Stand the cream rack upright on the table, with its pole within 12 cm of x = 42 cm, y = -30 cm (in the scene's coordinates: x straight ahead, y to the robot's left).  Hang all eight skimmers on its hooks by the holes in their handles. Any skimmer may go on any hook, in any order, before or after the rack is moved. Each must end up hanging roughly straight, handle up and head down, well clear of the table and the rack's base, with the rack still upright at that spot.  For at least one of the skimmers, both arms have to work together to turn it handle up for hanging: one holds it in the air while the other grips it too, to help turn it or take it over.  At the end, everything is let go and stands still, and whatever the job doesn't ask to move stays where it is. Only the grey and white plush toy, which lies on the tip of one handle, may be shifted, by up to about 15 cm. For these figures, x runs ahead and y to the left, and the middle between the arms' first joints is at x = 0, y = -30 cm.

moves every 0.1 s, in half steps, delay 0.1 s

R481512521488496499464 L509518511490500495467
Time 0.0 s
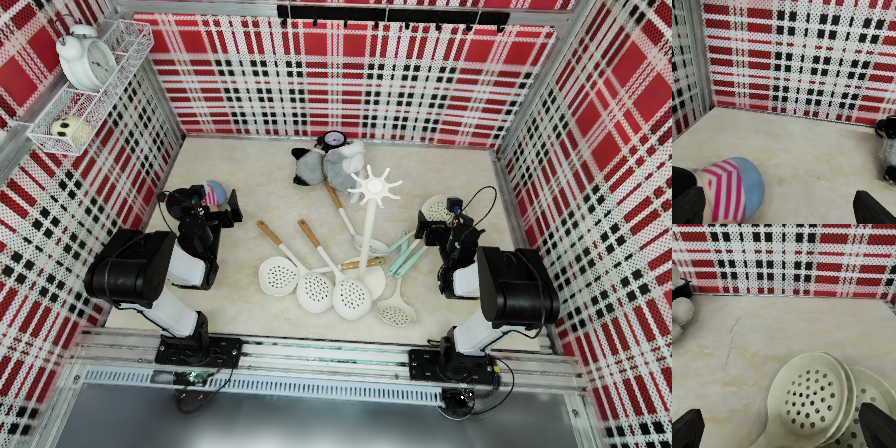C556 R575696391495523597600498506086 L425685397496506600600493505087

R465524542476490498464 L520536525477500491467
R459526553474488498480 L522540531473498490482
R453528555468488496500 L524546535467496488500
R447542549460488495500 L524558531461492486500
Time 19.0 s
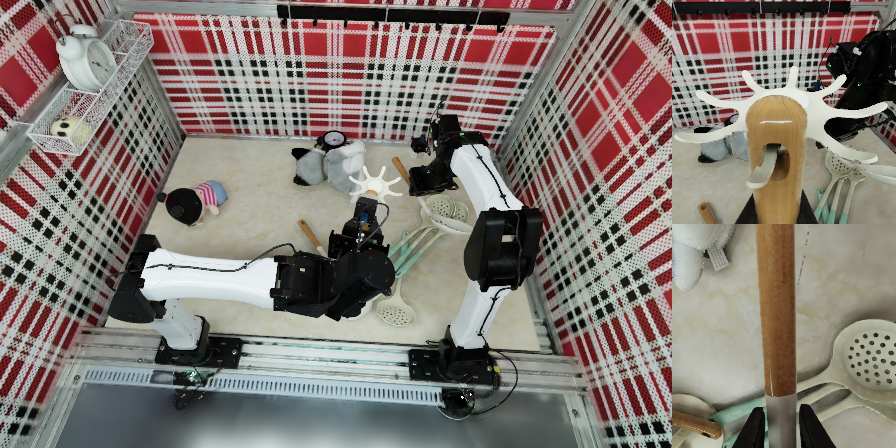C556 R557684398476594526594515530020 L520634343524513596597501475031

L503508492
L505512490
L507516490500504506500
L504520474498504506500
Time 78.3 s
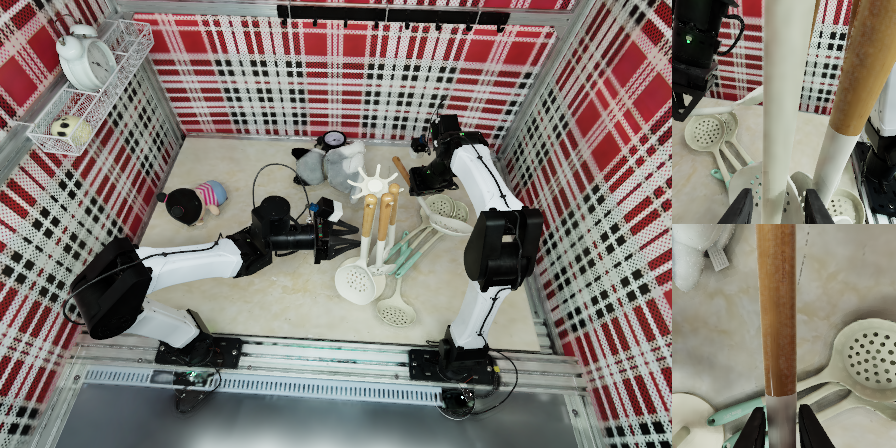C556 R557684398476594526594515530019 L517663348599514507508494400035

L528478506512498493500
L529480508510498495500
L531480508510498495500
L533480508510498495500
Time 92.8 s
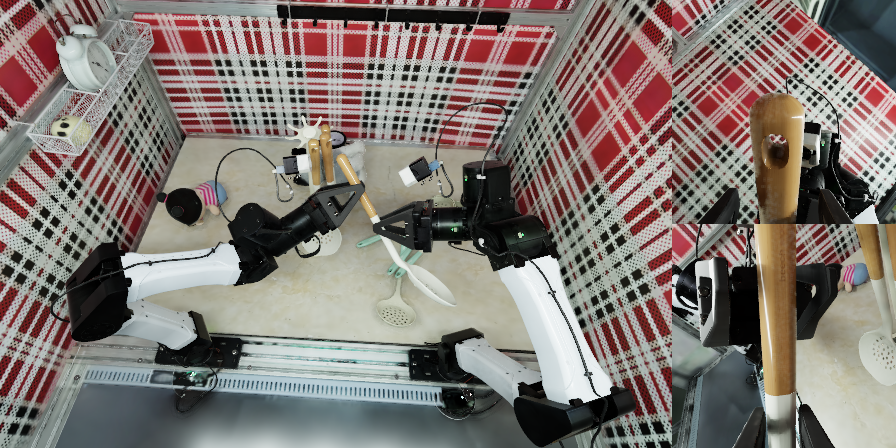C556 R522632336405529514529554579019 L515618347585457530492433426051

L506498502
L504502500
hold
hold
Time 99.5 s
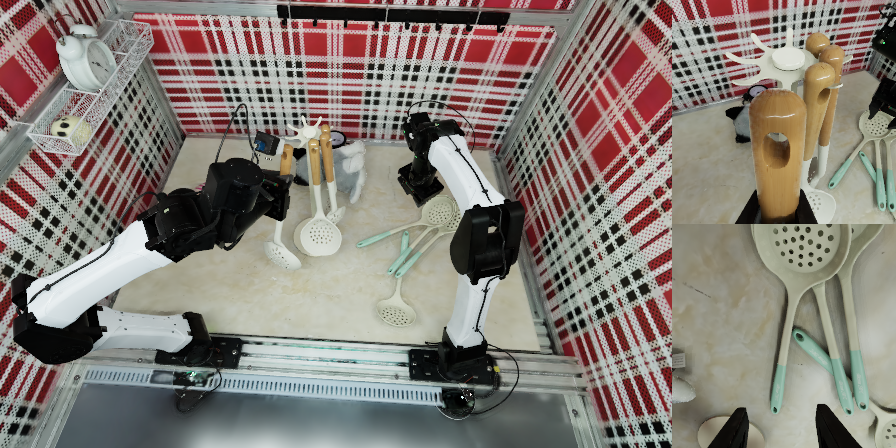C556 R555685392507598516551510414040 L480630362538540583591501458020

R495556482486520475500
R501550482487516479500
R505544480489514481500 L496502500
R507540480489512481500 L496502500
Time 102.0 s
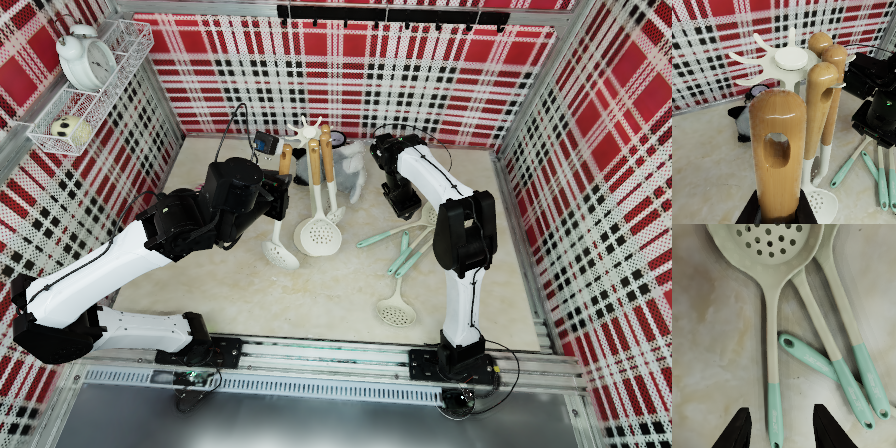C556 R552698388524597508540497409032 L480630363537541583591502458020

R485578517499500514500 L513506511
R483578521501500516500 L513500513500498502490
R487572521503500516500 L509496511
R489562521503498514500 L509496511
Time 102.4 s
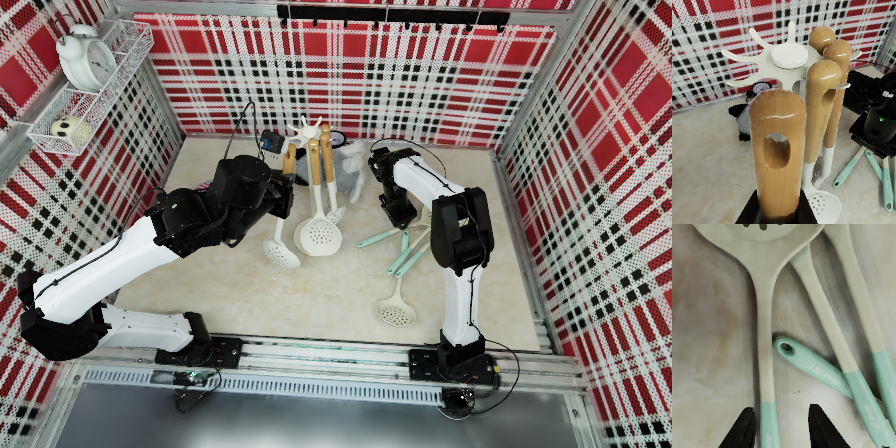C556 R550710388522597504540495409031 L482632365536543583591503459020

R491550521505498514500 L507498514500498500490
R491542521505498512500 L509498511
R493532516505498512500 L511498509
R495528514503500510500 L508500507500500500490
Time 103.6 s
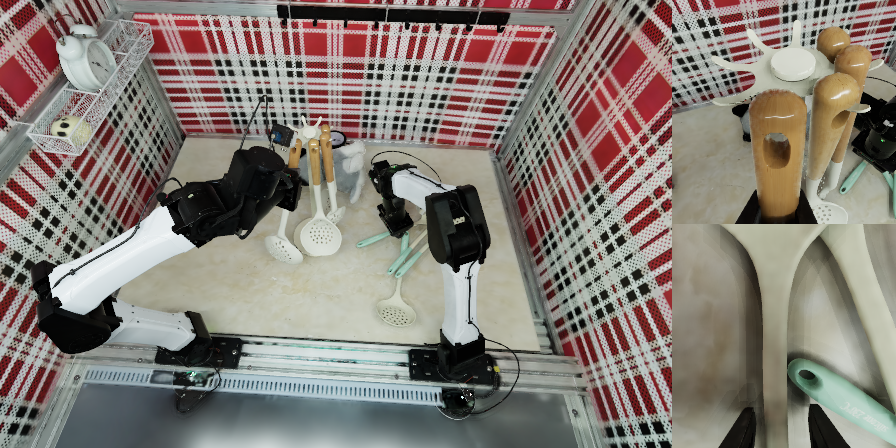C556 R550720389519598506541498409031 L483634369531545584593505463020

R496506506500500506500 L506494500
R498506506 L506494500
R498504504 L506494500
R498502502 L506496500
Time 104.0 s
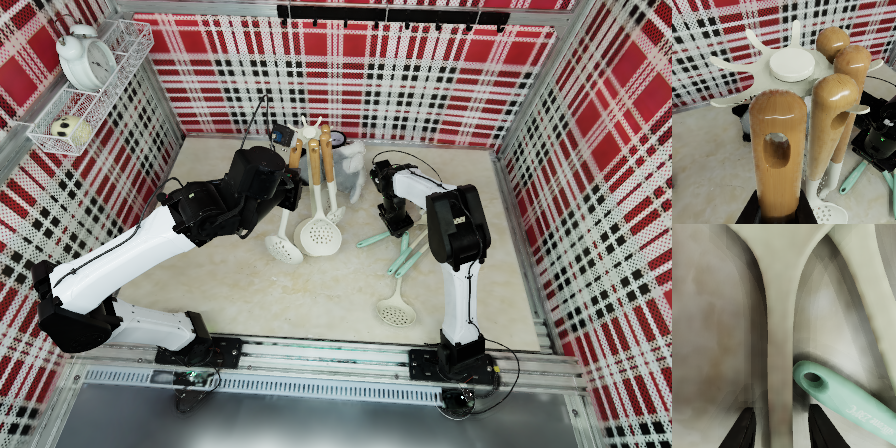C556 R550721390517598506541499409031 L484633370531545584593505463020

L504496500
L504498500
hold
hold
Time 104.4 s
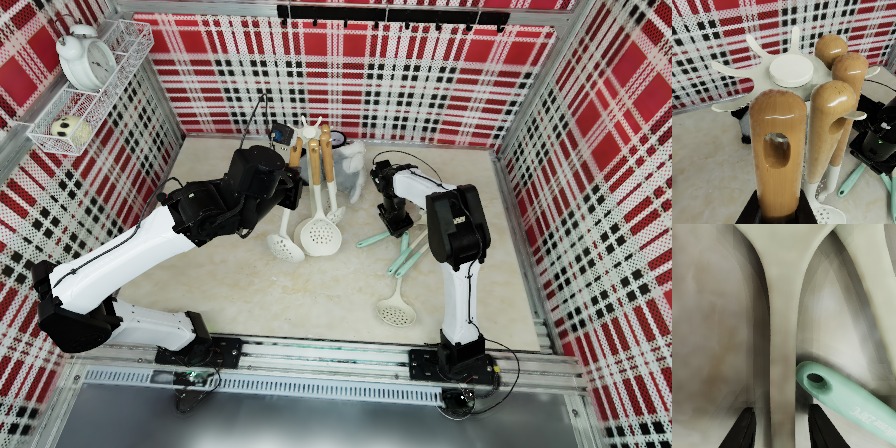C556 R550721390516598506541499409031 L484632370532544584593504463020

hold
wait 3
L504504504498500502490
L507506510
R500500500500500500469 L507508512498498504490
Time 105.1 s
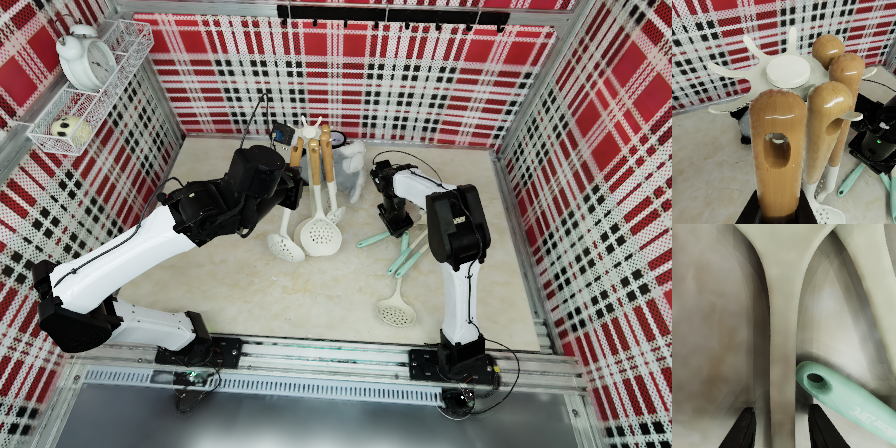C556 R550721390516598506541499409031 L485633370532544584592505462020

R500500500500500500469 L505510512
R498474500500500502487 L505506512506498496490
R494448500500500504487 L507504514513500487490
R485422491499496510487 L511504509515490487490
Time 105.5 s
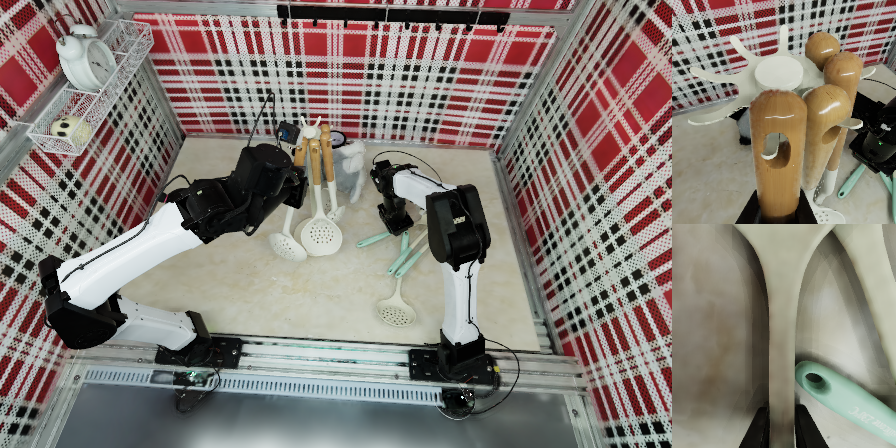C556 R549719390516599505541498409015 L487634372533542585592504462020

R477402483497494516490 L510504501513480489490
R472396472497494520490 L508494500511472491490
R463390458498492528490 L508500501510464493490
R457392449496492534490 L504504506510458495490
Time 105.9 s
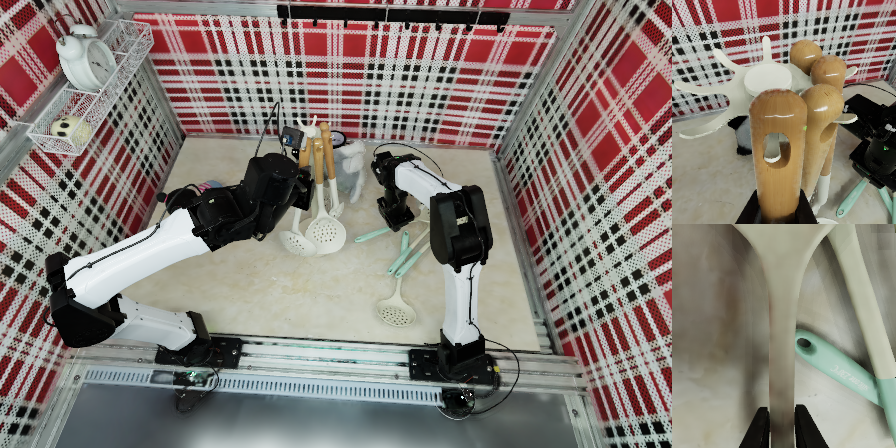C556 R546709387507600502543499410015 L491635372526537589596504471020

R457404449496490534490 L496498506510460495490
R452412445496490538490 L492496504512456495490
R446416441497488542490 L488494505512452495490
R453428449498490536490 L486496503510458495490
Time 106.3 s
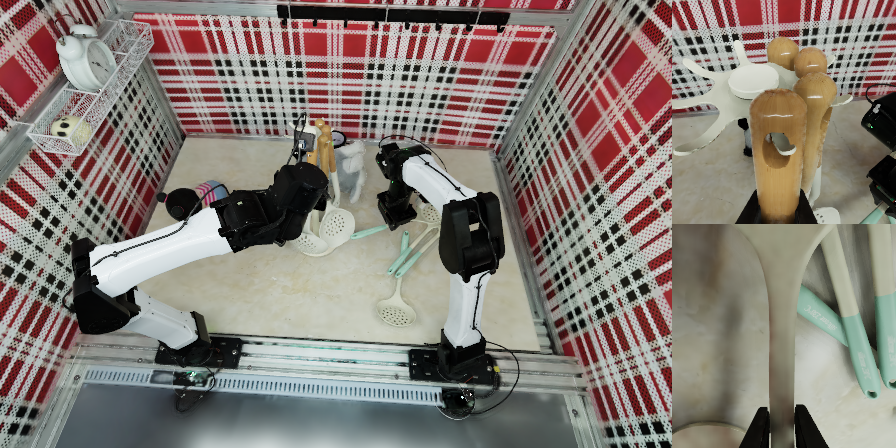C556 R540699380490599499545504411015 L494634373511532594599503488020

R450428443497492540490 L484500503510460499490
R446430439495492542490 L480502501510460501490
R452440445496492538490 L480500499508466503490
R448430445499494542490 L480504497506476504514
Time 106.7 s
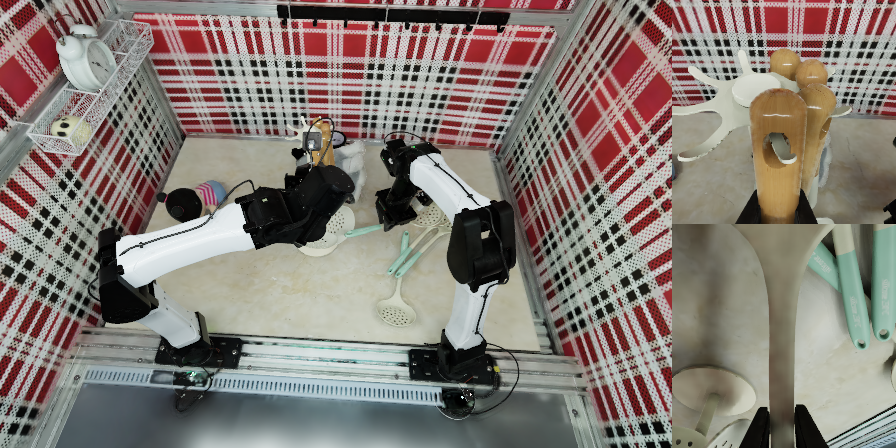C556 R534692374474596496546509412015 L496634374498529596600501502020

R442424443499494546490 L474506496504484506512
R449434453500496538490 L476504494504488506511
R445426451499496542490 L479506479500490506500
R441422450499498546490 L480508463496492506500
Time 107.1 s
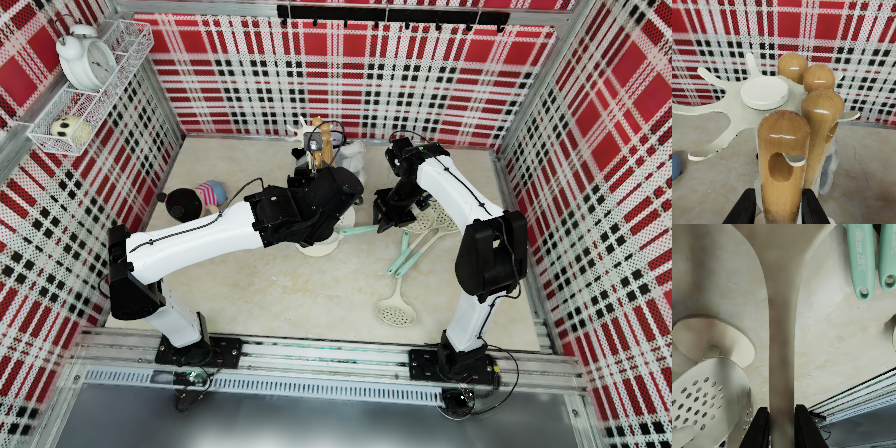C556 R529685370460592496545515412015 L494634374495528596600500505031

R449432455499498540490 L484508465496494506500
R447422453499500544490 L458510475488492503500
R443414453499500548490 L433516484482490503500
R449424459499500542490 L435514488482492503500
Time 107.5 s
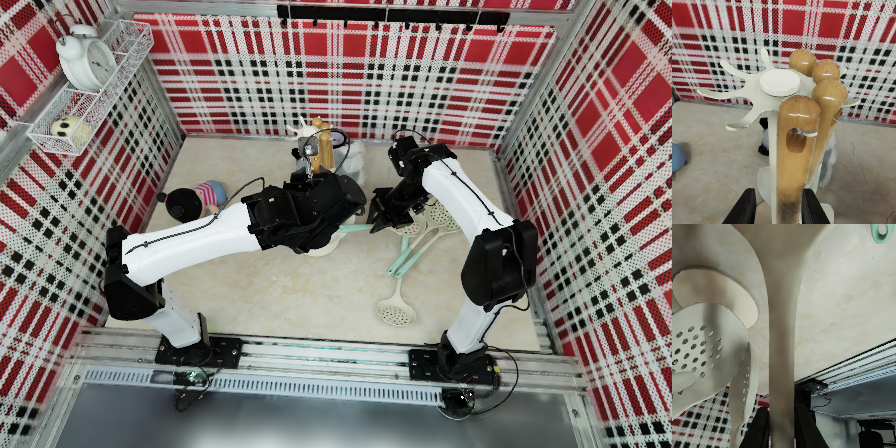C556 R524678364445583494541520411015 L492633369494531595600498507031

R451420459501500542490 L422512497478496497524
R453418459501502542490 L406508506475498492524
R453414457501502544490 L397508512473498488514
R455404451501500546490 L396510510475506488500
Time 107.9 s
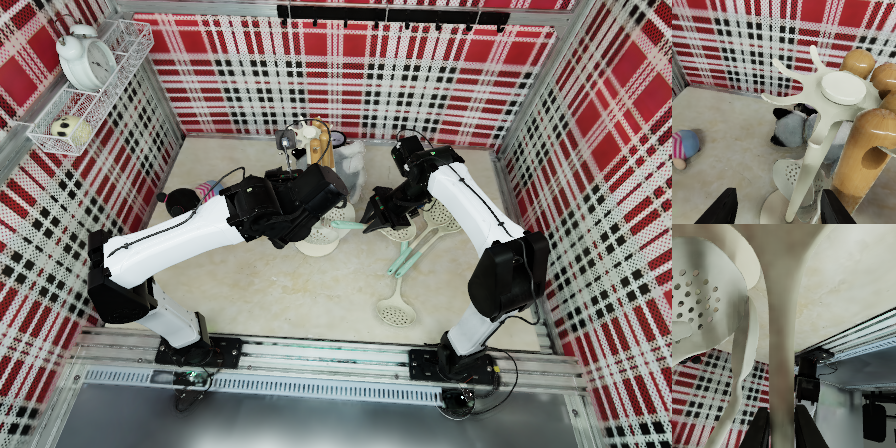C556 R519670360433574494536525410015 L479631371493539592599491512054

R457400451501500548490 L410516510477514489500
R459398446499498548490 L421520511479520491500
R462396440499496548490 L432506508491528491500
R464392436499494550490 L444496503503536490500
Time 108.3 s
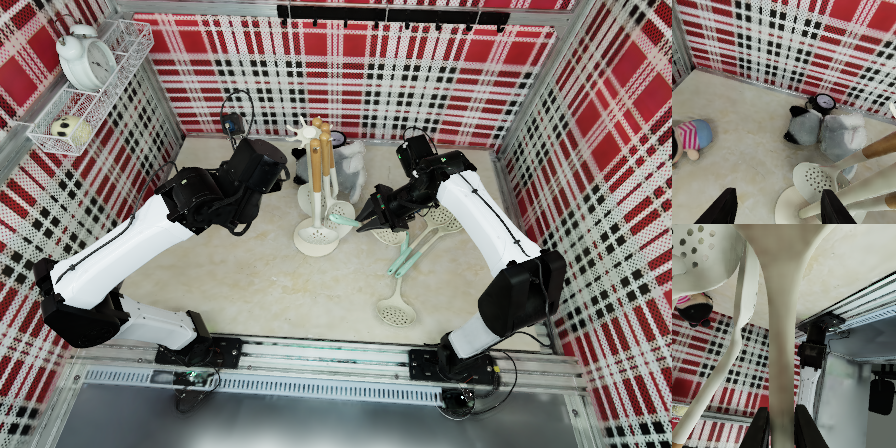C556 R514658353420560495528530409015 L460629374499545589598481511054

R470400440499494546490 L460492499509538491500
R474404439499492544490 L480480493520542495500
R478406439499490542490 L495472490528546498500
R483426451500490534490 L511476485534548504500
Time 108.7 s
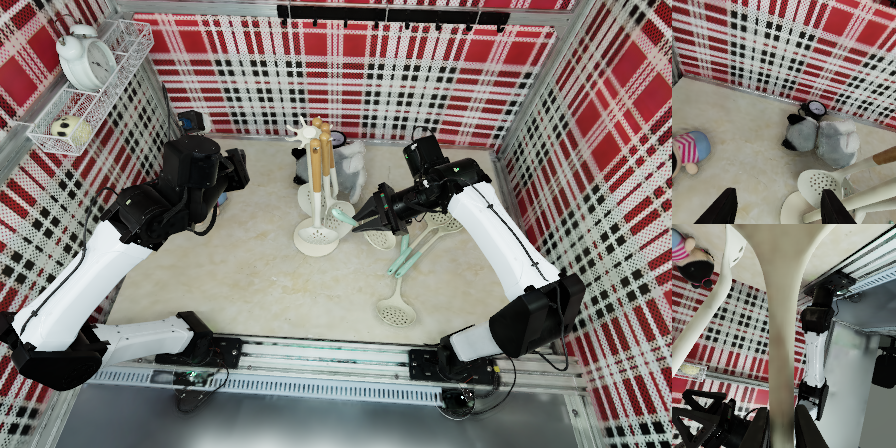C556 R512649347413548494524532408015 L451626373512537592597475498054

R486444465502492526490 L519472481538548506500
R489460477503492520490 L537472476541548507500
R491468481503494516490 L545476475543548509500
R491470481505492514490 L558484470543548509500
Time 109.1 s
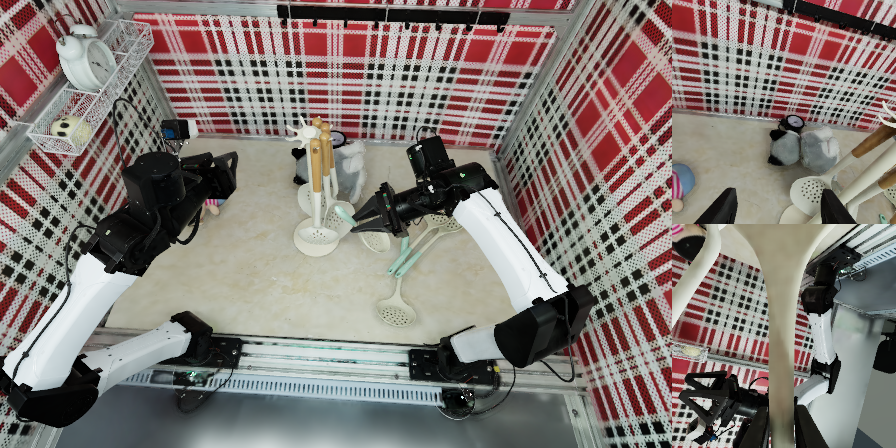C556 R511646345410543493523531408015 L451622368529520594595479475054

R491470481505492514490 L566490468543548509500
R493472482507494512490 L580498461541550507500
R497478488505496510490 L587500456540550505500
R500488494502498506490 L593504450542550501500
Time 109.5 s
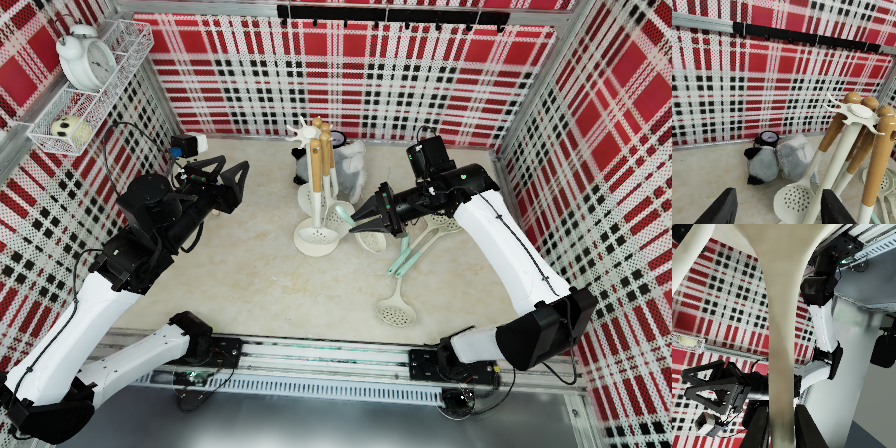C556 R510642343408538491523535409015 L461624363550504586586489450054

L593506450542548501500
R500504504 L589506446542546499500
R500506504 L585500443544544497500
R500506504 L559494454536532496500
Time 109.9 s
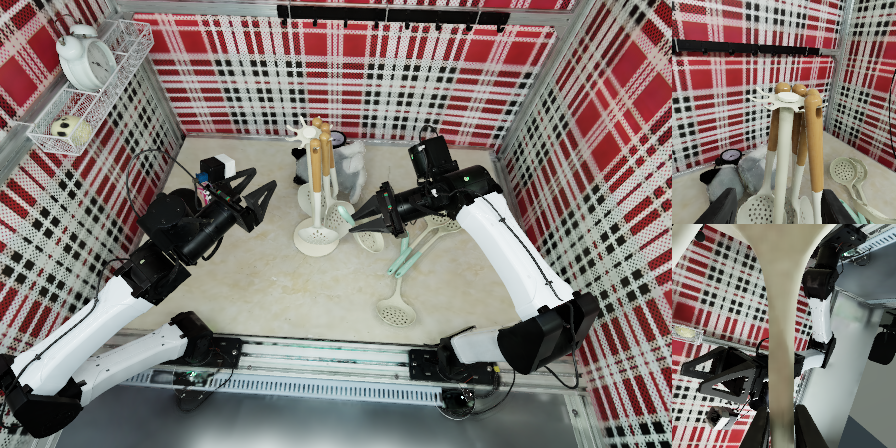C556 R510641342408537491523535409015 L474628356568492573573500432054

R500506504 L555496450536530494500
R500504504 L559500444538532492500
R500504504 L553510451530528496500
R500504504 L553518445530528496500
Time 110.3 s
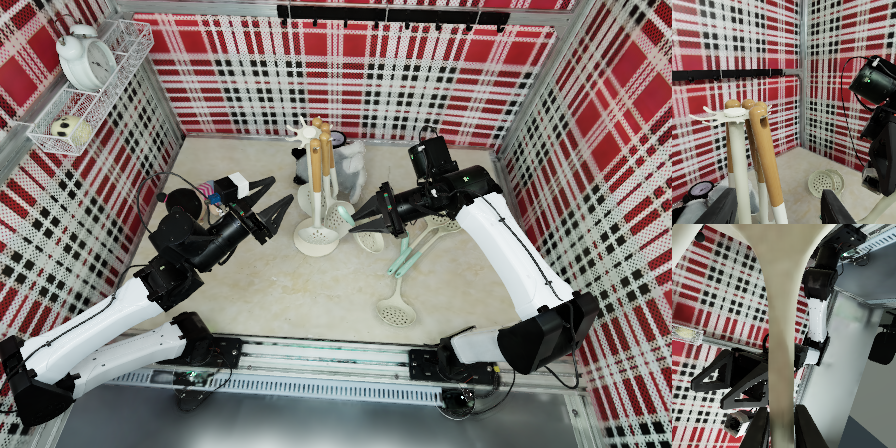C556 R510641342408537491523535409015 L483629350577481561563508423054

R500504504 L548514437534528492500
R500504504 L542512435532526492500
R500504502 L534514440530524492500
L522506442527520490500
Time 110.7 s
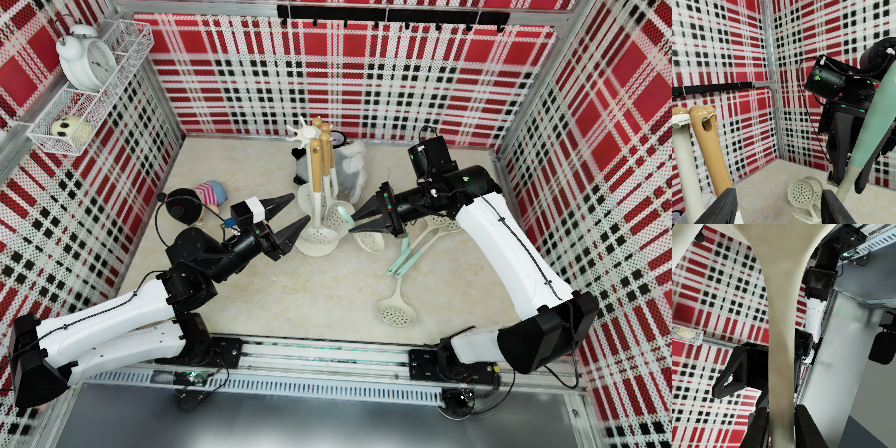C556 R510642343408537490524535409015 L489632343582473550555515418054

L518508443525520490500
L517512449522518493500
L512512461518514495500
L508512465516512497500
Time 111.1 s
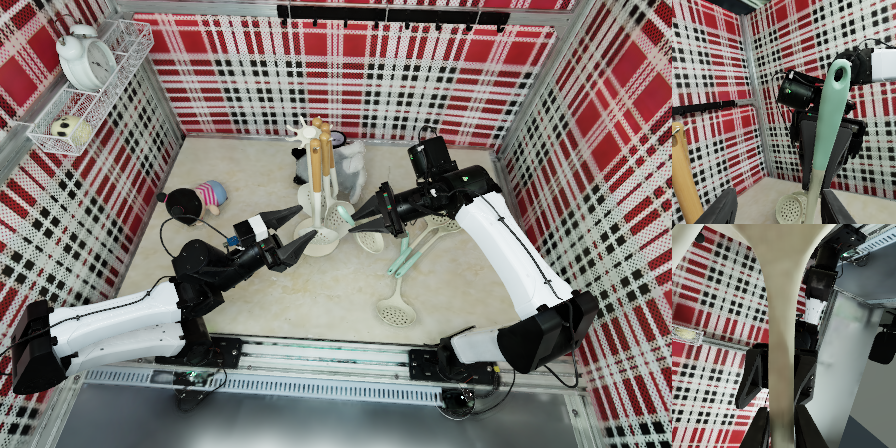C556 R510642343408537490524535409015 L492633336584464540549520415054

L506514468512510497500
L506516468512510499500
L508522471510510501500
L506524476508508501500
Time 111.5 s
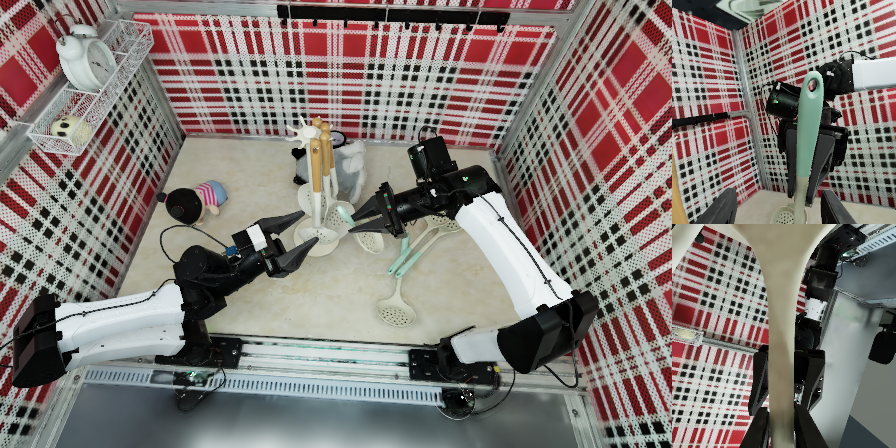C556 R510642343408537490524534409015 L492632333584460536547522415054

L508526473508510501500
L507524478506508504500
L505522484506506504500
L503520488504504504500
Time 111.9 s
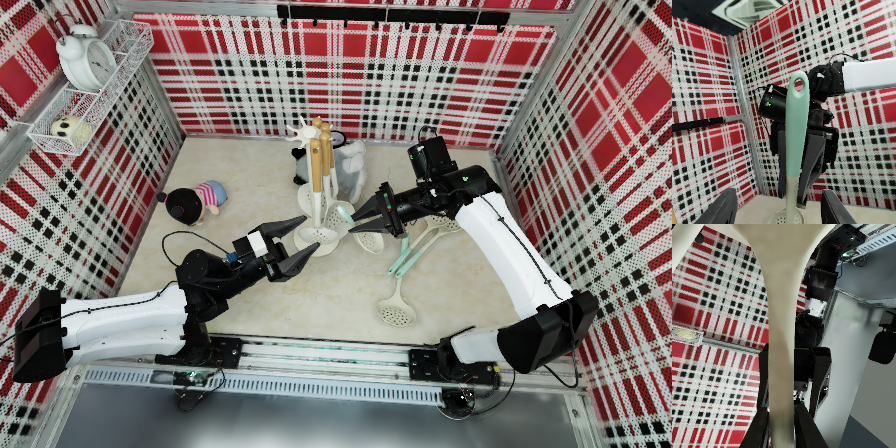C556 R510642343408538490524535409015 L493633331585459534546524414054

L503522488504504504500
L503524490502504506500
L505526490502504508500
L503520492500504506500
